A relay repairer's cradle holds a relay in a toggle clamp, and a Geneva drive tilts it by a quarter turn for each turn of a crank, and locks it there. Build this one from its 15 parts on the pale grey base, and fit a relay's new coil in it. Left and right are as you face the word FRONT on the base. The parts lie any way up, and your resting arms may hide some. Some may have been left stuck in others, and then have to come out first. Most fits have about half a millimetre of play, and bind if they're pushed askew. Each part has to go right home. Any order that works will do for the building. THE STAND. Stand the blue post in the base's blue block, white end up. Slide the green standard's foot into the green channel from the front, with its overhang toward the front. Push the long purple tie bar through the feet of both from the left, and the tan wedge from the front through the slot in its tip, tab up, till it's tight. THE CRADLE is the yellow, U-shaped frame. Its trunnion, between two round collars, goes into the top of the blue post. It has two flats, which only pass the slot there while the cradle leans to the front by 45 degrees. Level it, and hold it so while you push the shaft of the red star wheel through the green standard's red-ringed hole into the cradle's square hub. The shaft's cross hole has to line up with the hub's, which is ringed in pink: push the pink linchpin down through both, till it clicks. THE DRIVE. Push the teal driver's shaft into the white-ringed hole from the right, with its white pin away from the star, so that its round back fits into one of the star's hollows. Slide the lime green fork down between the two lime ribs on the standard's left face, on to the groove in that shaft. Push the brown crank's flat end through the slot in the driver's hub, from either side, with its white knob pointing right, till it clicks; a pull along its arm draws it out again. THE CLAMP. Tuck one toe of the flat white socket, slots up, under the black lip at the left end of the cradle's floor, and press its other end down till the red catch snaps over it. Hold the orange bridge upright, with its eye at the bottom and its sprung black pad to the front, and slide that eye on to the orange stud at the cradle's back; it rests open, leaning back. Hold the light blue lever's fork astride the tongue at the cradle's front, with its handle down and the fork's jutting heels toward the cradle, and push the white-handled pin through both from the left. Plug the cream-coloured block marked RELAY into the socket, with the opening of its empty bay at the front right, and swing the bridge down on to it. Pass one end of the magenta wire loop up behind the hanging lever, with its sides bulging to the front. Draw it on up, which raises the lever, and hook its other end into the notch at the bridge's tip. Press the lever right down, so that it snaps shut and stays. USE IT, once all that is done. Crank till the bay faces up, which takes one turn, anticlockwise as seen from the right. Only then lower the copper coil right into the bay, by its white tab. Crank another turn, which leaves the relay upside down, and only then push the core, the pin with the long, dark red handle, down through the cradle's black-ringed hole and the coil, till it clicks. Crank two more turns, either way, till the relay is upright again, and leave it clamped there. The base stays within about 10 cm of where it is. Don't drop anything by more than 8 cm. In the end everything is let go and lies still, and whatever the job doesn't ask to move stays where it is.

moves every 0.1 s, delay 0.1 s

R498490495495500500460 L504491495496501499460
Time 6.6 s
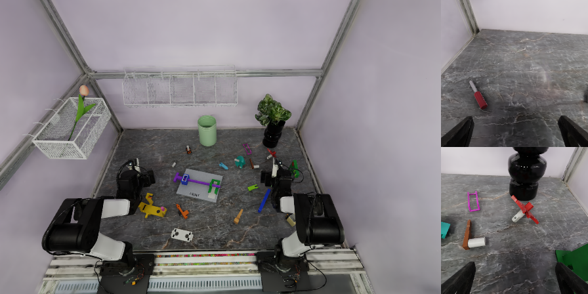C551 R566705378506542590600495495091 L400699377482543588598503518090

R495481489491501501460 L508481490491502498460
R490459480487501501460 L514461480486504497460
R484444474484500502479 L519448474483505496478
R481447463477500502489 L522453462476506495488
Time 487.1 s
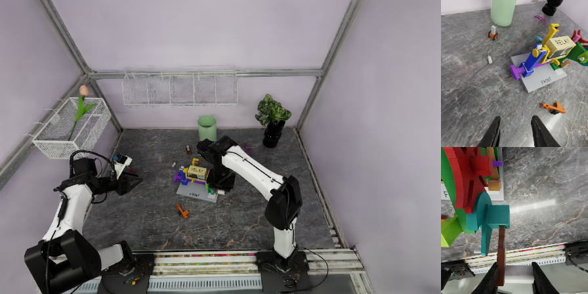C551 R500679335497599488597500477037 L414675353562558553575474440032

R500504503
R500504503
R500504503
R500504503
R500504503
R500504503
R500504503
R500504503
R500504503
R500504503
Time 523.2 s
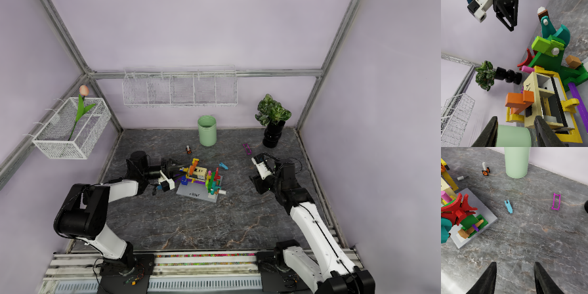C551 R536677354457560567585501553044 L462675361598511519496594465038

L497495496
L499497496
L500496496
L499495497
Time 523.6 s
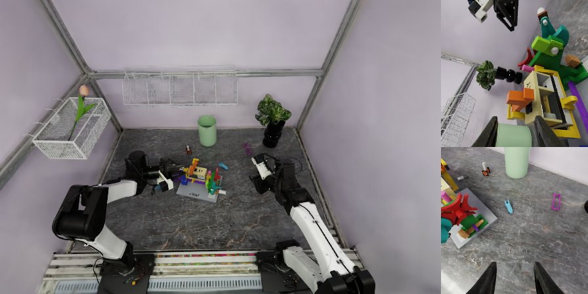C551 R536677354457560567585501553044 L461675361598511519496594465038

L499495497
L499496497
L500497498
hold
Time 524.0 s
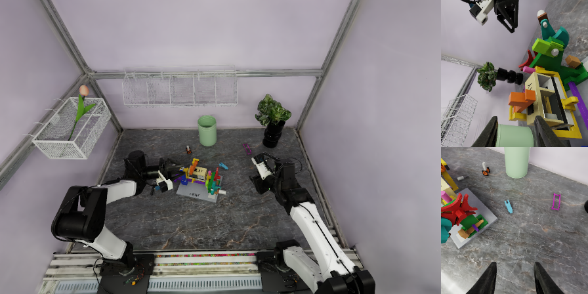C551 R536677354457560567585501553044 L461674360598511518496594467038

hold
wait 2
R493500509498498497490 L500497501496495500491
R486500519496496494490 L501494502493491499491
R480507528494494492494 L500492505490488498495
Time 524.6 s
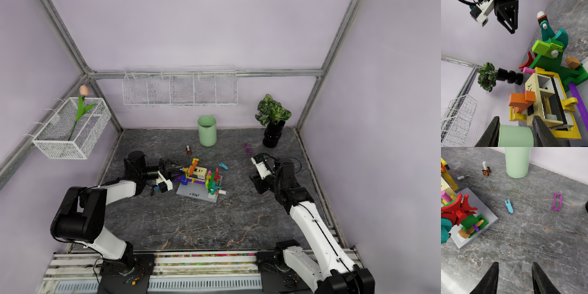C551 R535677355457562566584501554036 L461674360598511519496594466032

R480515530494494491500 L499492509488486498500
R482521529494494490500 L498493510487485498500
R488515522497495492500 L499495509490488498500
R487514523497495492500 L498498509489488498500
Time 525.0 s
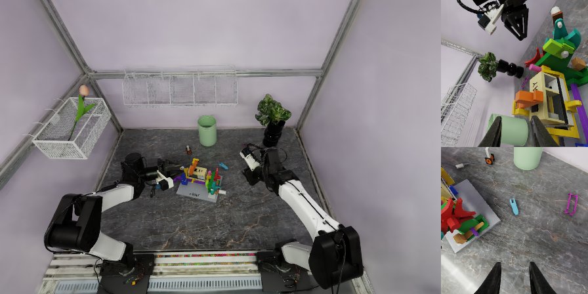C551 R527683364457571556579500561033 L460671361595512529502590457030

R485516524497494491500 L497501510488487498500
R480523528494492490500 L496501510486486497500
R487521519495494492500 L497500509489489498500
R489522517494494492500 L496502510488488498500
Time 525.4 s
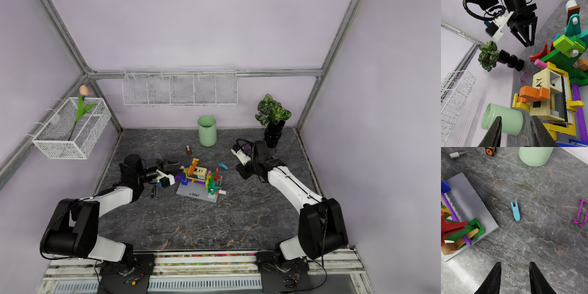C551 R522689372458577549575498566033 L459670362592513537508586449030

R487522517493493491500 L495506510487488498500
R481525524492491489500 L494507510485486498500
R487523514493493491500 L496506508488489498500
R489526511491493490500 L495505509489488498500
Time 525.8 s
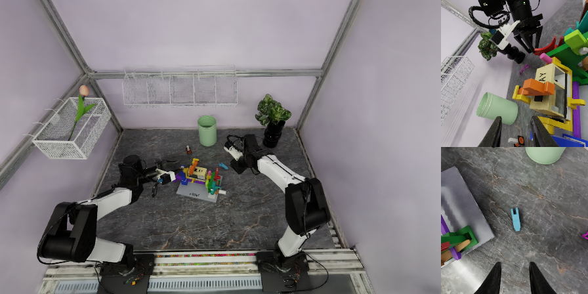C551 R516695380460582542570497572033 L458671365588516545515580441030

R489526512490492490500 L494506510488488498500
R483530521490491489500 L492507511487486498500
R490527510491493490500 L494505509490489498500
R492530506490493490500 L492507511489487498500
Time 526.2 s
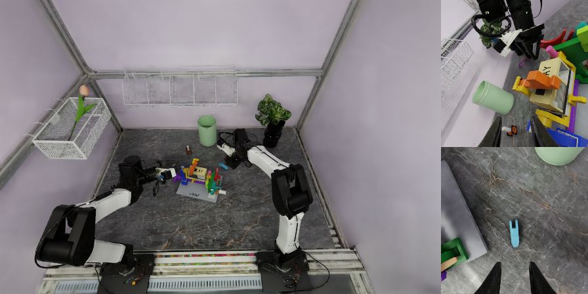C551 R510701388463587534564497577033 L456673367583520551522573435030

R491531507490492490500 L490509513487485498500
R491527510491493492500 L491508512488486498500
R496524500492495493500 L488507514486484497500
R503516490493497494500 L486506517485482497500
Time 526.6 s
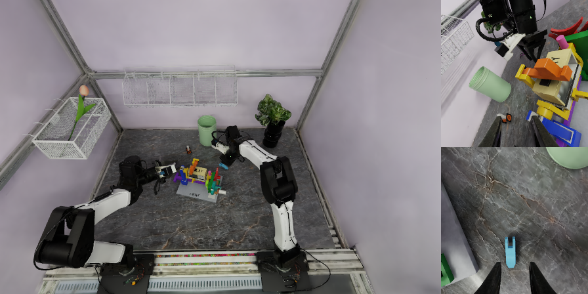C551 R506707394466590527559498581033 L453675370577525558531565430030

R505508490495498495500 L482508520483480496500
R503506493496498496500 L479508523483478496500
R503505494497499497500 L478508524483477496500
R503506494497499497500 L478511524482477496500
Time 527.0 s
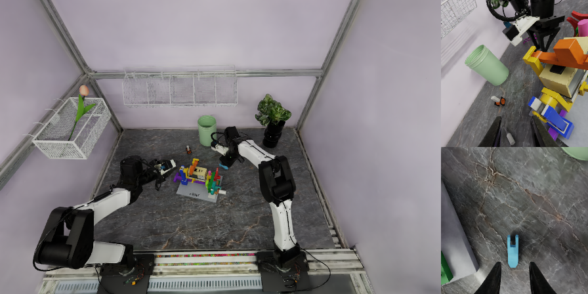C551 R506709393468592524558499582033 L449679373568534565544552426030

R503508494497499497500 L478514524482476496500
R502507495497499498500 L478517524481476497500
R501505497 L480519523481477497500
R500502499 L483518522481477497500
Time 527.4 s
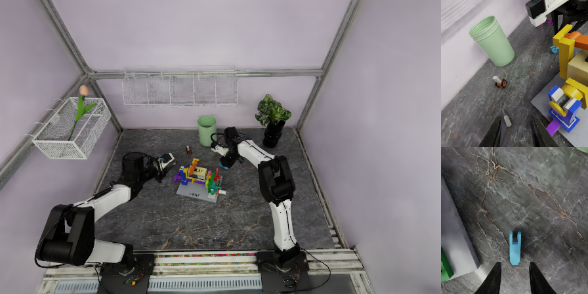C551 R507710391470593522557499582033 L443683379556545570560537429030

L484519521481477497500
R499498502 L483521520481477497500
L485523519482477497500
L486525519482477497500
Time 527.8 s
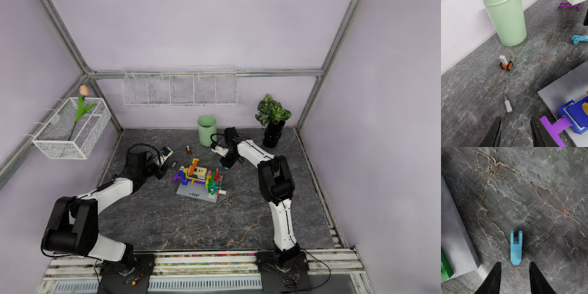C551 R507710391470593521557500582033 L438689384543557570574522437030

L488528518482477497500
L490529519483477497500
L492529517484479498500
L494527515487481498500
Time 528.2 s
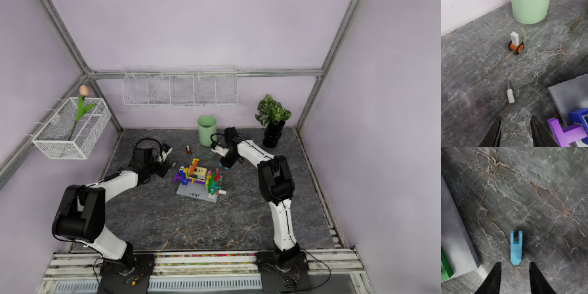C551 R507710391470593521557500582033 L434699388531569565586509450030

L495522514489484499500
L497516512493487499500
L499512511495490500500
L500511510496492500500
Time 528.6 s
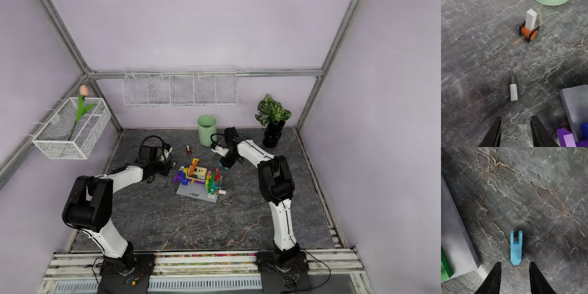C551 R507710391470593521557500582033 L433706391524576560592502461030

L500511510497493500500
L500511510497494500500
L501510510498495500500
L502509511498495501500
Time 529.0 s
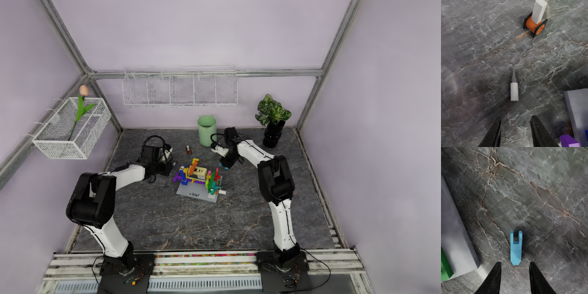C551 R507710391470593521557500582033 L433709391522579557594499465030

L502508510499495501500
L502505509500496501500
L501503508500497501500
L500502508
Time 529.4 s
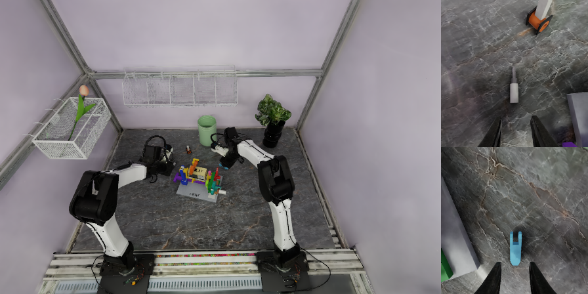C551 R507710391470593521557500582033 L433711392521580556595498467030

L500502508
L500502508
L500502507
L501500505
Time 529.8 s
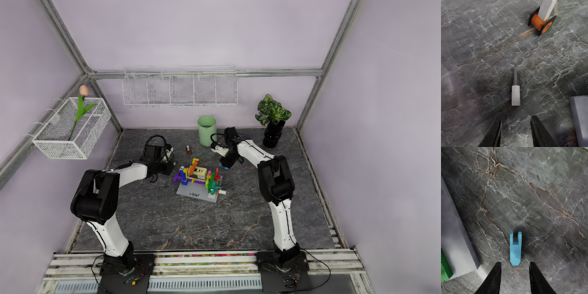C551 R507710391470593521557500582033 L433712393520580556595498469030

L500499503
L500499502
hold
hold
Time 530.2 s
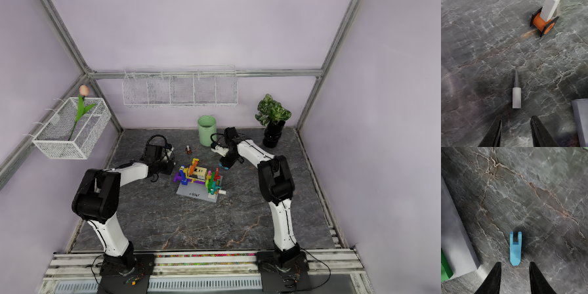C551 R507710391470593521557500582033 L433712393519580556595499469030

hold
R497507502500501501500 L504503507502501499500
R495512505499501503500 L506507512503501498500
R493515506499501503500 L507509514503501498500
R493516504498501503500 L506508512502501498500
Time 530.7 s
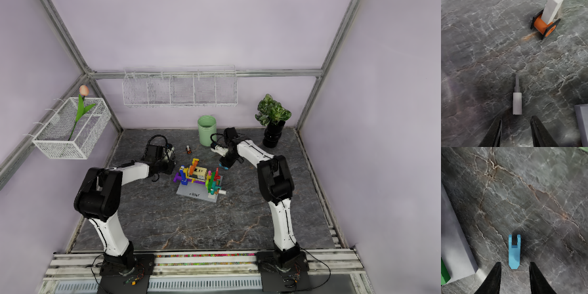C551 R506712392469593521557500582033 L433714395519580557595499469030

R494512504 L506504510
R494507504 L505503509
R494506504 L505503507
R495506502 L504506505
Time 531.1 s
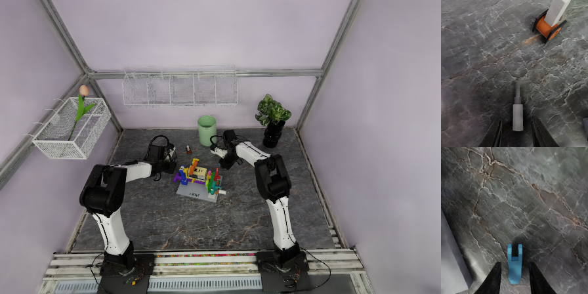C551 R505716393468593520557502582033 L434716398520579558595499469030

R496508501500501500500 L503507503
R497508500 L503507502499501499500
R498507499 L502504502
R499506498 L502502501
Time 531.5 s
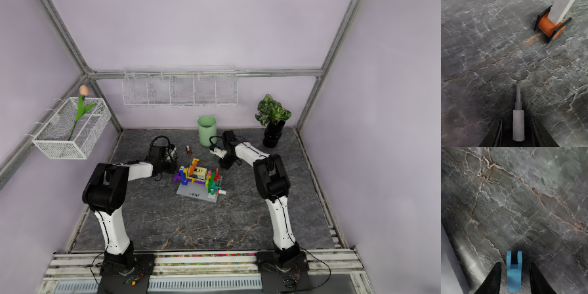C551 R504718394468592521557501582033 L435718399520579558595499469030

R500505498 L502502499
R500505498 L502502498
R501505497 L502502498
R501505497 L502502498
R501505497 L502502498
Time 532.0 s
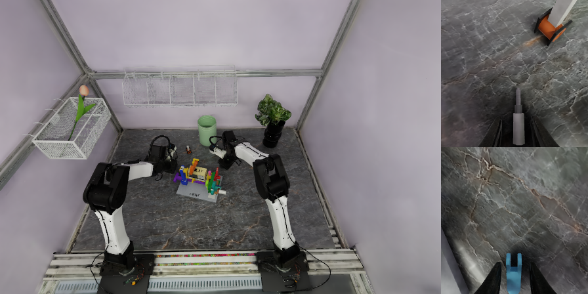C551 R504718394467592521557501582033 L435718400520579558595499469030

R501504497 L501502498
R501503498 L500502498
L500502498
L500502498
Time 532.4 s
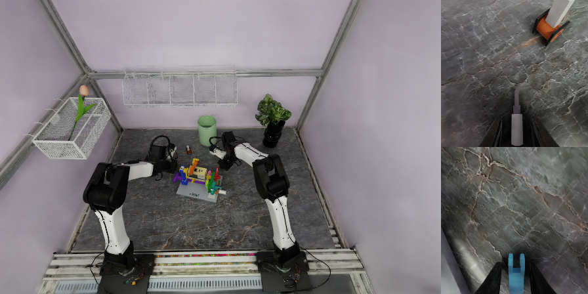C551 R504719393468592521557502582033 L435718400521579558595498469030

L499502498
L499502498
R501500500499500500467 L500501499500500500470
R501500500499500500467 L500500500500500500470
R500500500500500500487 L500500499500500500489
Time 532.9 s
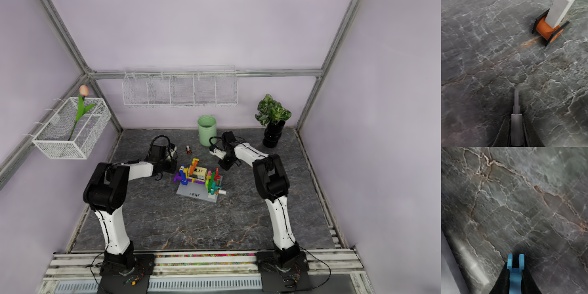C551 R504719393468592521558502582014 L435718400521578558595498469011

R500500500500500500487 L499500499499500501491
R501490499499500500487 L499492498499500501491
R501480498 L499483498499500501491
R501473498 L499475499
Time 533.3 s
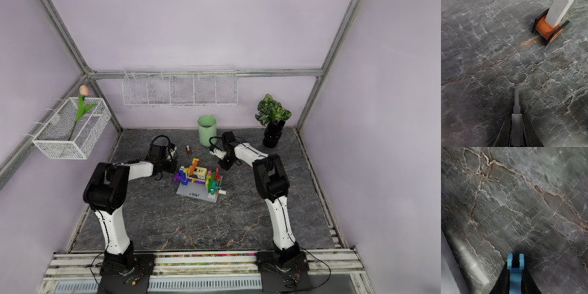C551 R504719393468593520558502582014 L435718400521579557595498469010

R500467501 L499468499
R500471501 L500469501
R500476501 L500471503505500499491
R500482500 L500477504505500499491
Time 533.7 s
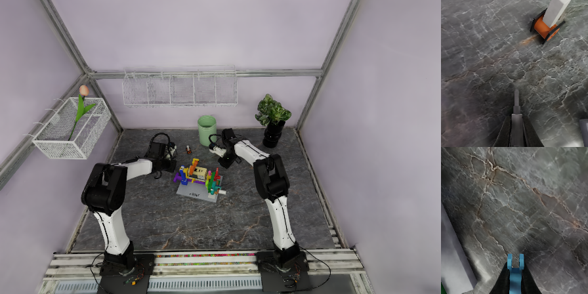C551 R504715393469593518558503582014 L435715399521581554595497468010

R500482501503500501490 L500481503505500500491
R499481503504500501490 L499482503505499500491
R499481503504500502490 L499481504505499500491
R499481503504500502490 L499483504505499500491
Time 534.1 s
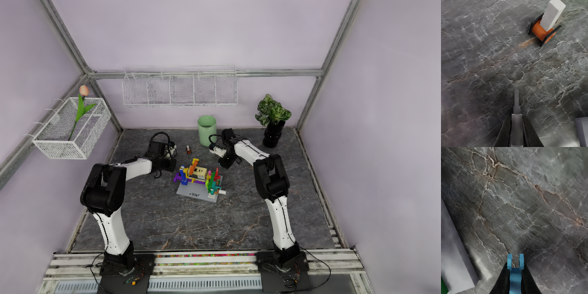C551 R504715392469594517558504582014 L435714399521581555595497468010

R499483503503500502490 L499489503503499500491
R499488502 L499497501
R500495501 L499502501
L499502501
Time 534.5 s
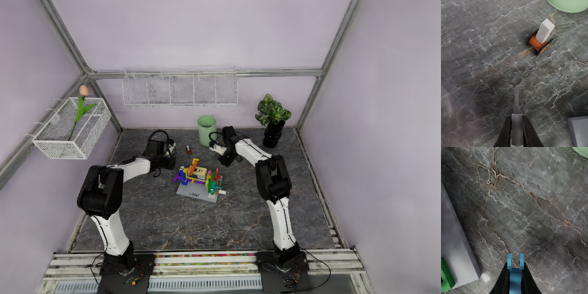C551 R504710393468593520558502582014 L435710399522579558595497468010

hold
hold
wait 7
R499487500503504500490 L501498498500506499491
R500473499506508501490 L502493496500512499491
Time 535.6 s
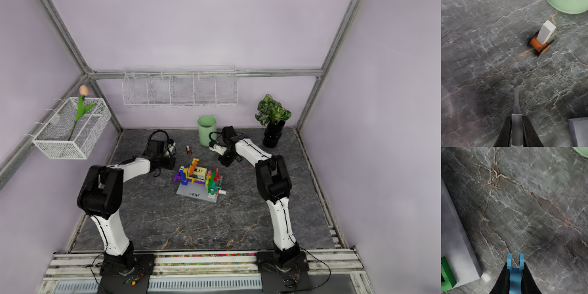C551 R504710393468593520558503582014 L435709400521579558595498469010

R499459498509511502490 L502491494501516499491
R497451496512513503490 L502489492501519499491
R494452496513514503490 L503486491502520498491
R496472498509511501490 L504486492502516498491
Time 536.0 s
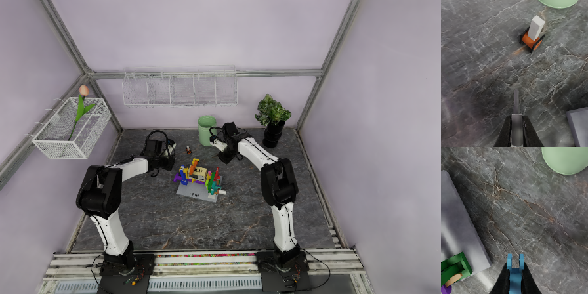C551 R503697391466589530564498577014 L436710399528579555591497458010

R496477496508513501490 L506483490503517498491
R495478493509515501490 L506482487503518498491
R493474489510516502490 L505483485502519498491
R488465486514517503490 L504484481502520498491
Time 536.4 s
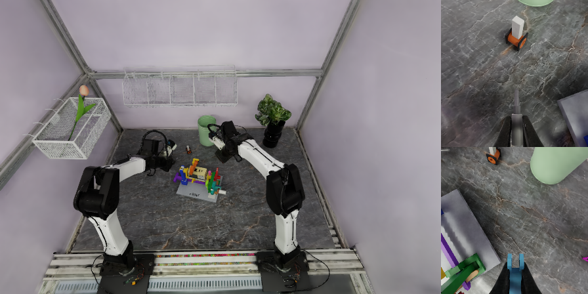C551 R501688388468586540572495569014 L437708397537577551584496445010

R486462486516519504490 L505486478502521498491
R488469487515519504490 L506486478502521498491
R487475485514520505490 L506487475501521497491
R487479484514521505490 L506488472501521497491
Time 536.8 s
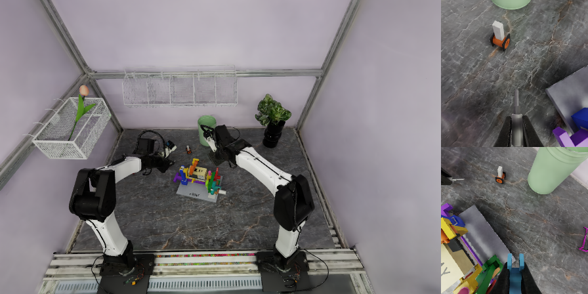C551 R494677380470579553580491560014 L438705393546576546573497432010

R487481483514521505490 L505489472501521497491
R485480481515521505490 L505487472501521497491
R486481480516522506490 L506487470501522497491
R487484480516522506490 L506487471501521497491
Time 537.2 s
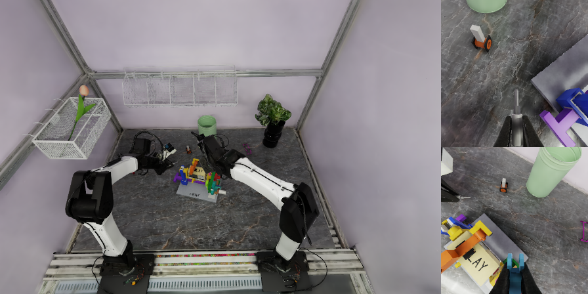C551 R487671370474572564587488548014 L439703388554575539561498421010

R487487478516522507490 L506484471502521496491
R487490478517523507490 L506481472502522496491
R489491479516522507490 L505480474502521496491
R489497479517523506490 L506480473502521495491
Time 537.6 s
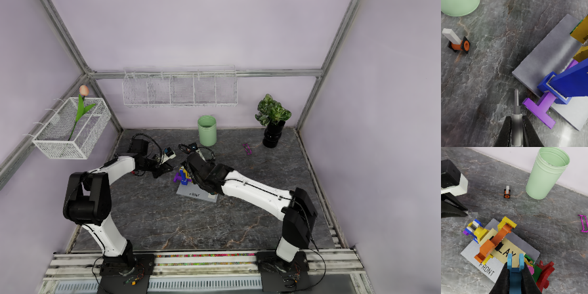C551 R479669359480564575593488535014 L440701381560574529546498411010

R489505479517523505490 L506481471502522495491
R491512482515522503490 L506482471501520495491
R488520482516522503490 L506482471501521495491
R488520483518523505490 L507483470501523495491
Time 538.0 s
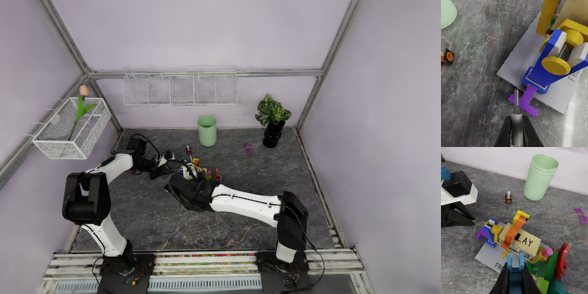C551 R472670350488554583597490520014 L440698375565573520529500404010

R491512489516520505490 L506485474500519495491
R493518493517520505490 L508488474499520494491
R496524498518520506490 L509491472498521494491
R498525500518518504490 L509493474497519494491
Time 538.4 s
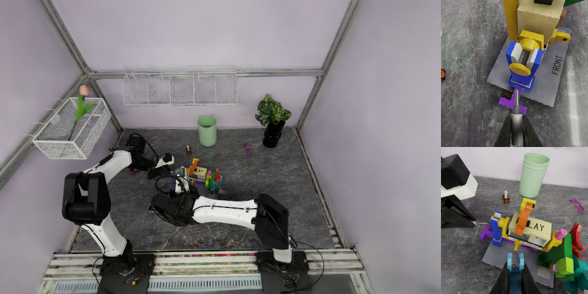C551 R466677345499545589600495504014 L442694371568572511511505401010

R500533503516516502490 L510496475496519494491
R503531508516515502490 L511497477496518494491
R504528512516514503490 L511497479496516494491
R505526512515512502490 L511496479496515494491
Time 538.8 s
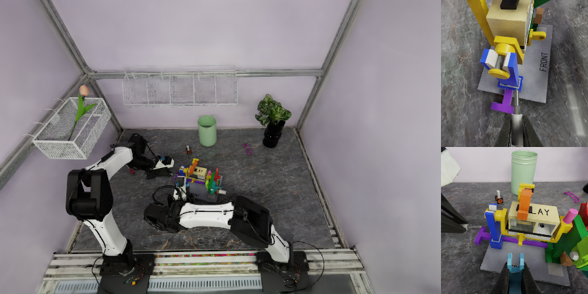C551 R464688345509537592600499490014 L443694368569572501495507400010

R506521512513510500490 L511496481495512494491
R506515512512508499490 L509496484495510495491
R507512512510507498490 L509497486495508495491
R508511511509506497490 L508497486495506495491
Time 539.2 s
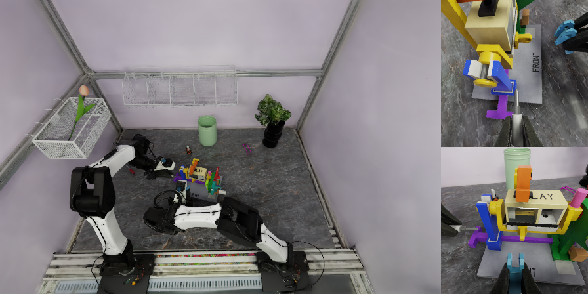C551 R463695347515533593599503483014 L444695366569572495484509402010

R506510510509505497490 L507497487494505495491
R506510508509504497490 L507497487494505495491
R506510508509504497490 L507498488494505495491
R506511508508504496490 L507498488494505495491
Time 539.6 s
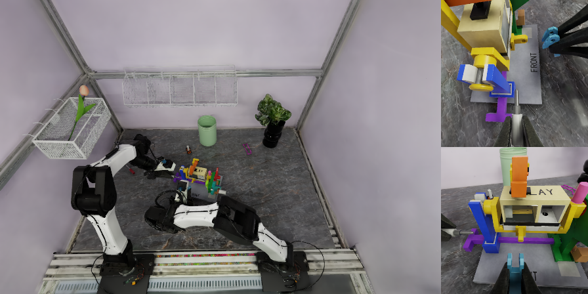C551 R464698349517531593598505481014 L445695365569572493480510403010

R507512508508504495490 L507497488494504495491
R507511507507504495490 L506496488493503495491
R506506505507503495490 L506496488493502496491
R505503504507503496490 L506495488493501496491
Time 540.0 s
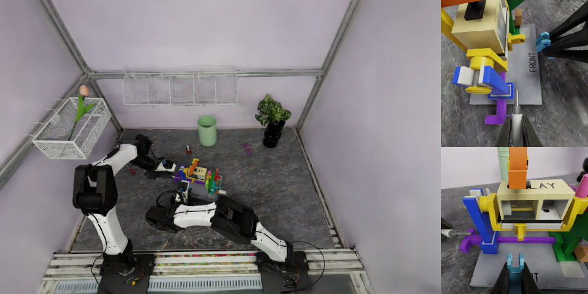C551 R464700350518531593598505479014 L445695365569572491477510403010

R506502504507502495490 L506496488493501496491
R506502504507502495490 L505496489494501496491
R506503504507502494490 L503497492495501497491
R507504503506502494490 L502498495497500498491
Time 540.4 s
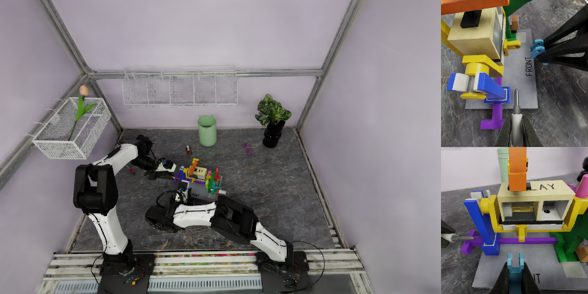C551 R464700350519529594597506479014 L447695363571570488476507403010

R506504502505502495490 L501498497
R505501501503501497490
R503499500
R502499500
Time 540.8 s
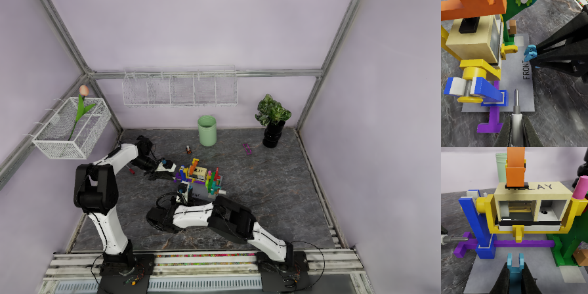C551 R465701351521524595597503478014 L447694362572568486476505403010

hold
hold
hold
R500498502501500500490
R501496503502500499490
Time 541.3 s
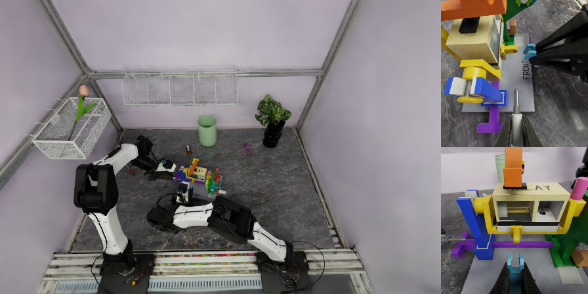C551 R466701351522524595597502477014 L447694362572568486476505403010

R502495504503500499490
R502493505503500499490
R500493504
R499491504
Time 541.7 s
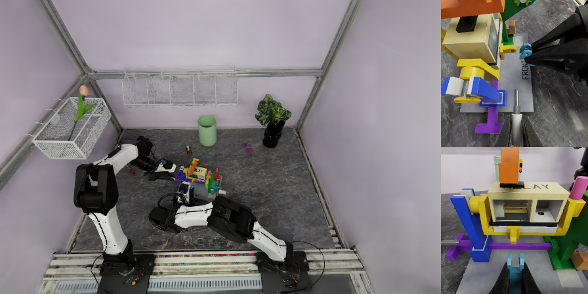C551 R467702352522521595597500477014 L447695362572568486476505403010

R498491503
R498492502
R498491502
R498490501
